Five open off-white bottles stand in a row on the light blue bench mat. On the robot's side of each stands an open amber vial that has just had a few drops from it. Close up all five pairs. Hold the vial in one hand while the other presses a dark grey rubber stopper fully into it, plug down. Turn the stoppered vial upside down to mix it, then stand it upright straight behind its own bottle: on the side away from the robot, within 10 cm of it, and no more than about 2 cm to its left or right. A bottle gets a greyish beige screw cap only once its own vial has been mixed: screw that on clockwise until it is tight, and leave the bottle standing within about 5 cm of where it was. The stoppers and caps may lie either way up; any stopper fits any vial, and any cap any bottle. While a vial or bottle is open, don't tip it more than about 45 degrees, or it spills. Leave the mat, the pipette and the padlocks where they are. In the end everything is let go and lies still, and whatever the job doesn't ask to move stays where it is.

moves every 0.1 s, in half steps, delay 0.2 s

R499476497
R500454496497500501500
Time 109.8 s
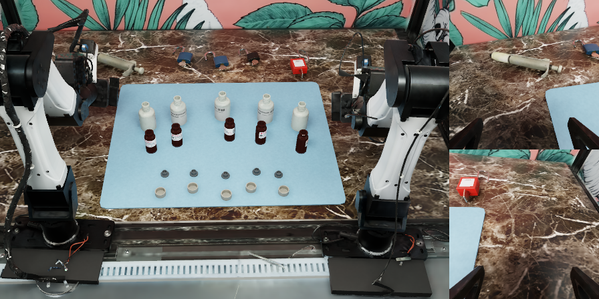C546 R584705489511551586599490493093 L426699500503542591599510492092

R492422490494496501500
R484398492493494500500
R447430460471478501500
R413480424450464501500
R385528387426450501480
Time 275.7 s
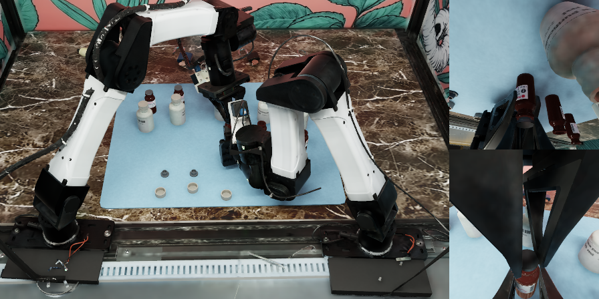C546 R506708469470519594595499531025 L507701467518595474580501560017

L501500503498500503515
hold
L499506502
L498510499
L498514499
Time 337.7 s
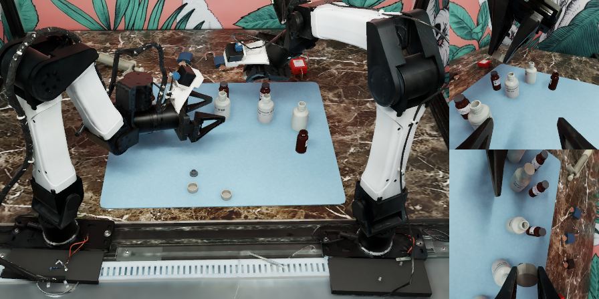C546 R517683483450583526479459589022 L499689462591518538539498408069

R569544473458478424490 L498508499
R557542470463482439490 L498508499
R548542462469488459490 L500504500
R538538458477492473490
R530524460482496484490
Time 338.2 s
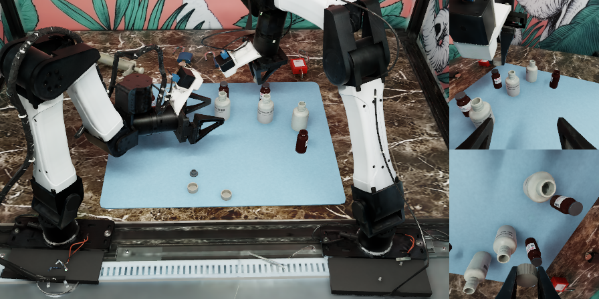C546 R524691489492599508458489590022 L498690462590518539540499408069

R524516463483496489490
R517510466485496493490
R515508465485498493490
R515510465485498493490
R515510465485498493490
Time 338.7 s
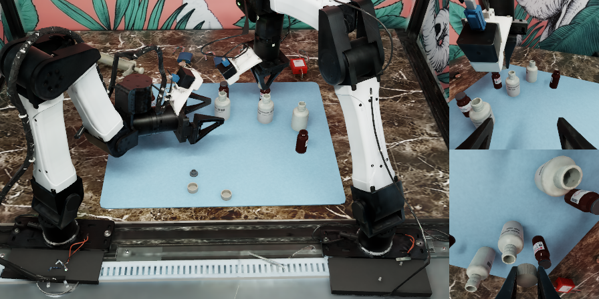C546 R526694489498600505456495590022 L498690462590518539540499408070

R515506469487498494490
R509502478490498496490
R506498487
R503498492
R502498497
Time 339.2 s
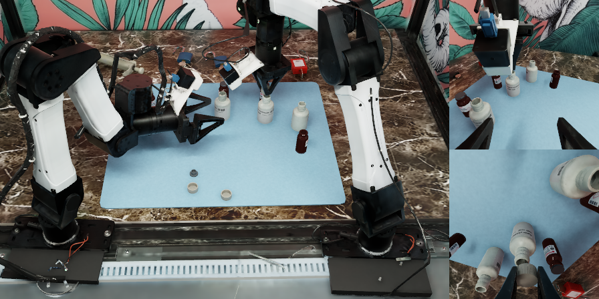C546 R528695485501600499455501589022 L498690462590518539540499408070

hold
R499496502
R499496502
R499494502
R499494502
R499496502
R499496502
R499496502
R499496502
R497502501
R496508500
R496512500
R493512503
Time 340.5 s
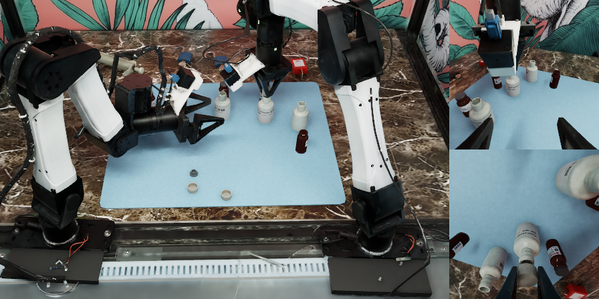C546 R528696484502600498455503589022 L498690462590518539540499408070

R492510505
R492508505
R494512501502502501490
R494514501500502500490
R493506503
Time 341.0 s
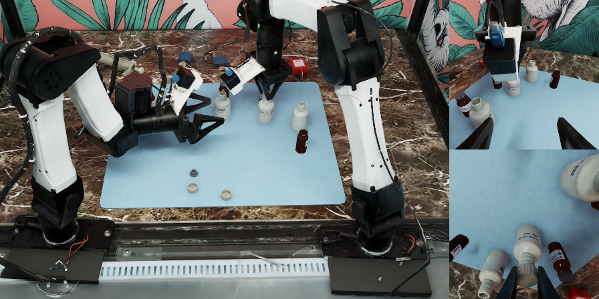C546 R529698483502600497455503589022 L498690462590518539540499408070

R492498505503500502490
R492498505
R492498505
R492498505
R492498505
R494498506
R495498504
R498498503
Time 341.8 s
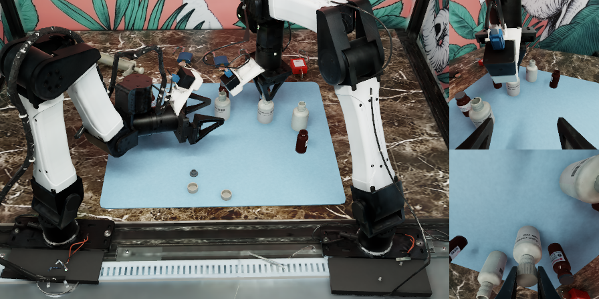C546 R528698484502600498454503589022 L498690462590518539540499408070

hold
hold
R501512498498534499490
R503526495495566497490
R504532493493592496490
R507536493492606495490
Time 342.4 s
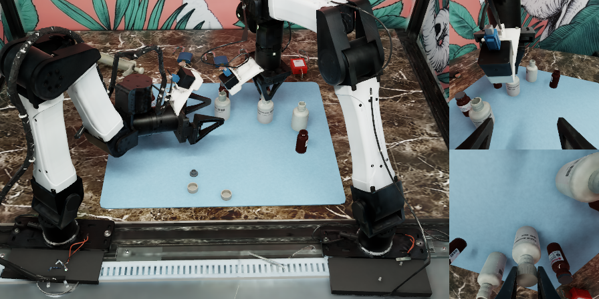C546 R528698484501600498461502592022 L498690462590518539540499408070

R507538493491612492490
R509538494491616492490
R509536494491618492490
R509536494491620492490
R510536495491620492490
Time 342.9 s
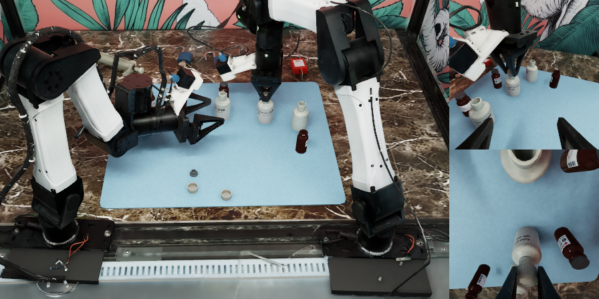C546 R528699484501600498521501598022 L498690462590518539540499408070

R512536496491620492490
R512536496493620493490
R512534496493622493490
R514532497493622493490
R513528499495622492490
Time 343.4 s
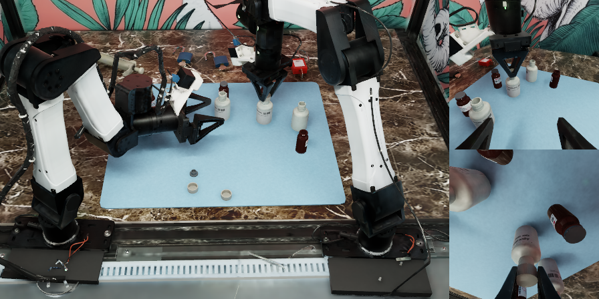C546 R528699484501600498580500561022 L498690462590518539540499408070

R513526499495622492490
R513526499495622492490
R514524500495622492490
R513522499495622492490
R514522497495622492490
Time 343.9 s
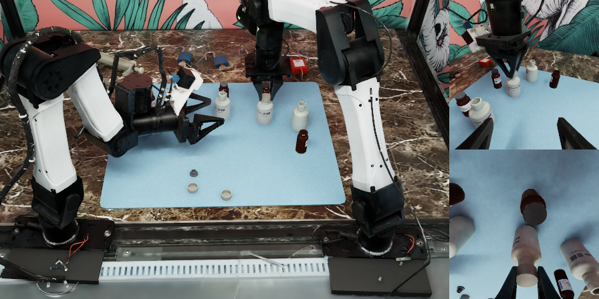C546 R528700484501600498600499494022 L498690462590518539540499408070

R514522497495622492490
R515522495495622492490
R515522495495622492490
R513504501500588496490
R512484507504556498490
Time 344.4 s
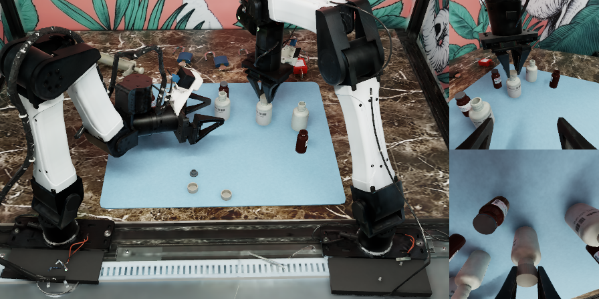C546 R528700483500600497571498430022 L498690462590518539540499408070

R512478507504530498490
R512474507504516498490
R512476507504510498490
R512482507504506498490
R513488506
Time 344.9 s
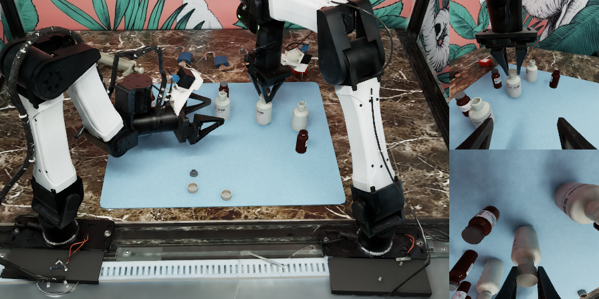C546 R527698483500600498548498412022 L498690462590518539540499408070

R513490506
R512492507
R512492507
R512492507
R510494506
R510498504
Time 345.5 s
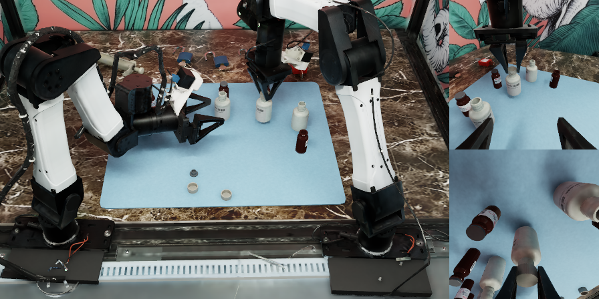C546 R527697484499600498547499412022 L498690462590518539540499408070

R507498504
R503500502
hold
hold
hold
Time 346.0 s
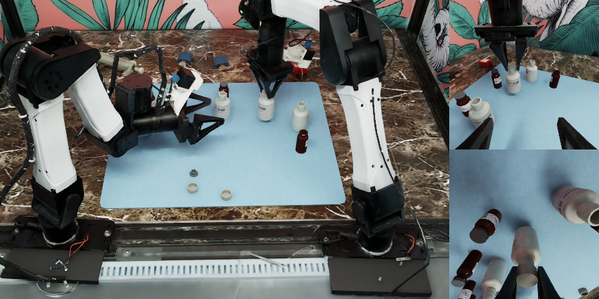C546 R529696484500600499546499411022 L498690462590518539540499408070

hold
R489476488494488510490
R477450476489474521490
R470438465490436539490 L522496509
R466440453491400551490 L545492519
R469452445498374556490 L571490531
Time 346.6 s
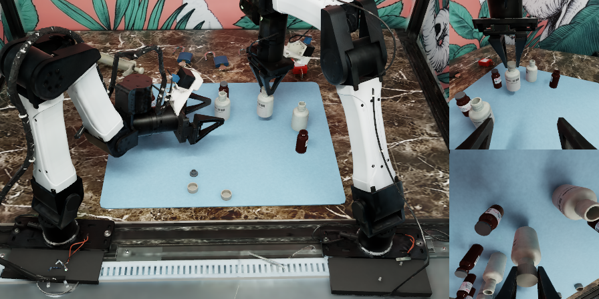C546 R528692484496600498551500414022 L499690462590518539540499408070

R470462443506362558490 L578494538
R472478447511370554490 L575506538498494503500
R474486451514382549490 L568516538498494503500
R475490461513410544490 L551516532498492503500
R475492468510430537490 L536514525496492502500
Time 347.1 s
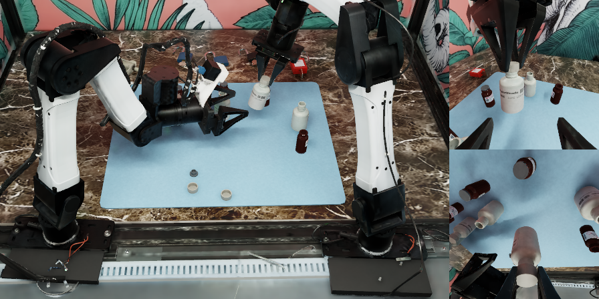C546 R526682477473596490591522465022 L513689467592517536536500407070

R477496476503456528490 L516506515497494501500
R480502480500472519490 L507500511499494502500
R482506484496484514490 L502500508
R484506485495490511490 L502498508
R485506486494492510490 L503496507
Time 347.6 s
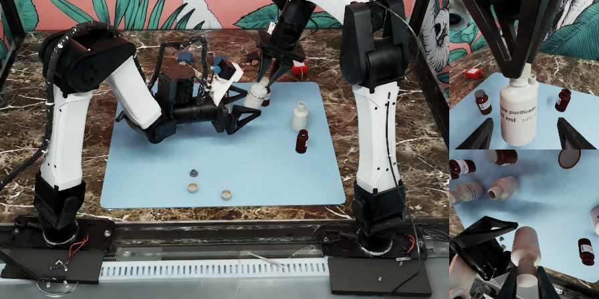C546 R524680474464592486593536498022 L519691470591519537537500407070

R485506486494494510490 L503494507
R486504489495496508490 L502494504
R490504494496498507490 L501496503
R492500497 L501496503
R497500501 L502496501
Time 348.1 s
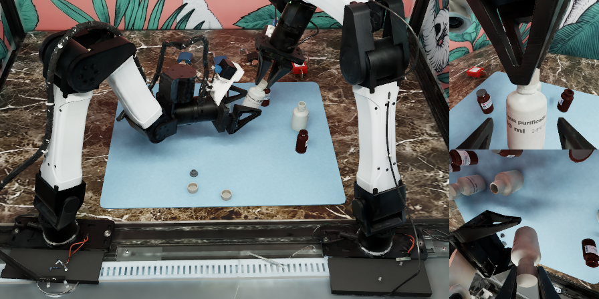C546 R523680473461591483592539500022 L519692471590519538539500408070

L500496500
hold
hold
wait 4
L499492497501500498486
L497488493501500498486
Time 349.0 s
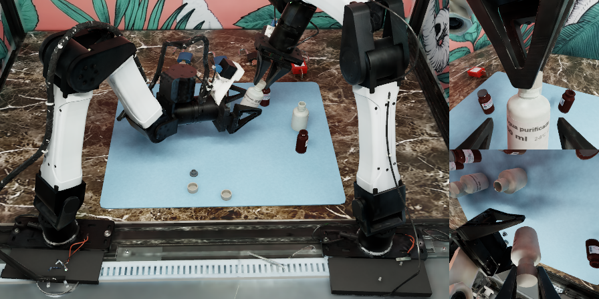C546 R522680472460590482591541500022 L519691471590519539540500408070

L499488494501500498460
L499488494501500498460
L498490496500500500460
L498490496501500498463
L498490496501500498463
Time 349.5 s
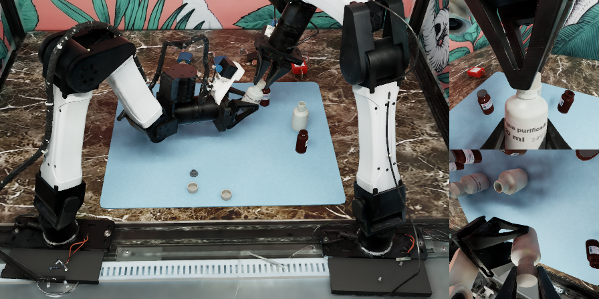C546 R522680473460590482591541500022 L519691471590519539540499408038

L498490496501500498463
R500502500495512497490 L498490496
R500502500489524495490 L498492496
R503504499475554487490 L499492497
R504504500464578482490 L501492498
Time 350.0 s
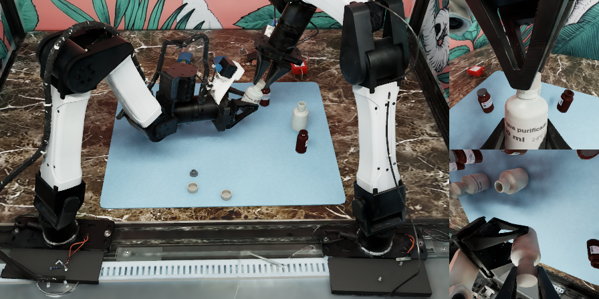C546 R522680472459589482591541498022 L519691471590520539540499408038

R504504500455602478490 L501492498
R507504500449616475490 L501494498
R504504500443626474490 L502492501
R503500502438638470490 L500492507507498500490
R502500504440636471490 L498492511509496501490
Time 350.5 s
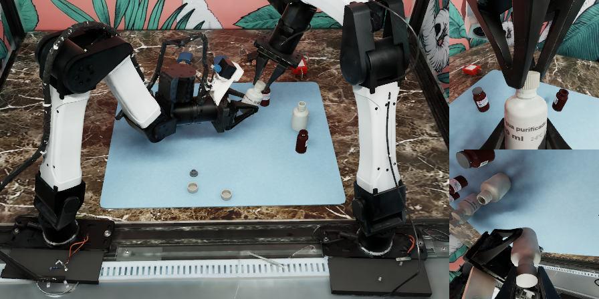C546 R522680471459589481584528453022 L519691469591520536538496407038

R500500504445630475490 L498492511509496501490
R500498504460598482490 L499492509507496500490
R500498504470572488490 L499492509507496500490
R497498505481548493490 L499492509506496499490
R498498503486532496490 L501494506
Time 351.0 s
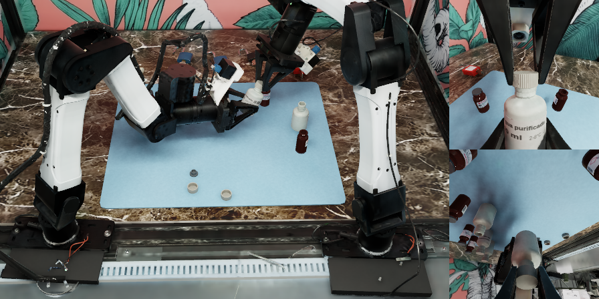C546 R523681472461590482543501410022 L519691469591520536538497407037

R497498501490524496490 L502494504
R497498501490522496490 L503494502
R497498501492518497490 L502494501
R497498501494516498490 L502494501
R497498501494512498490 L502494501
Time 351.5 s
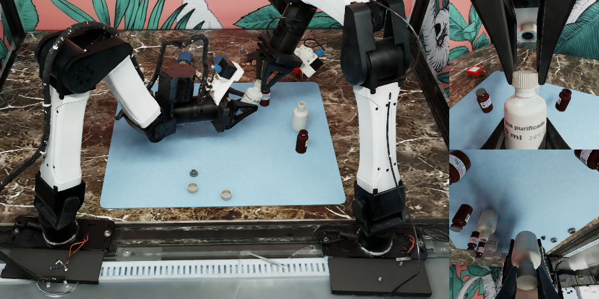C546 R523681472461591483533496406022 L519691470590520538539499408037

R497498501496508500490 L502494501
L502496501
L502494501
L502494501
L502496501
